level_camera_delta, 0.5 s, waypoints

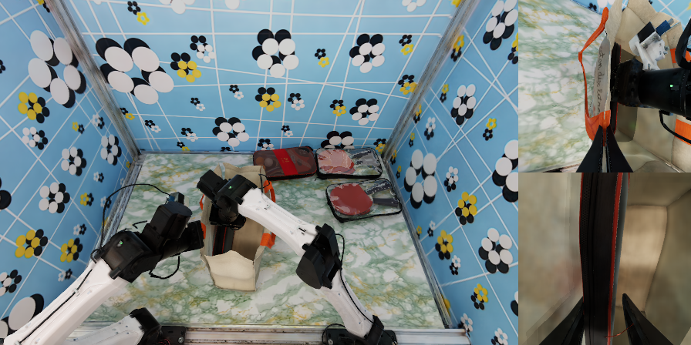R -111 757 412, -20 96 20, 97 22 -6, 47. L -169 672 332, 29 76 58, 93 -37 2, 3. Camera 914, 0 78 63, 100 1 0

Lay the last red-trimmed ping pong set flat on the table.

R504508500500500493501 L500500500500500500497
